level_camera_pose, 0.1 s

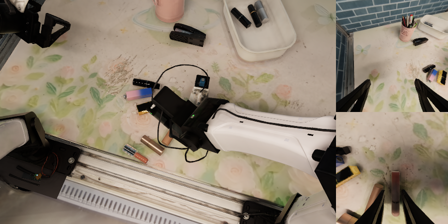R 61 664 262, 8 89 45, 98 1 -19, 36. L -273 507 464, 48 63 61, 80 -1 -61, 92. Camera 694, 0 91 40, 100 0 0
R515666315508589545598501481036 L432627366548563561580499439092

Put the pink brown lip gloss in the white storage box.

R517671314510590542598498480030
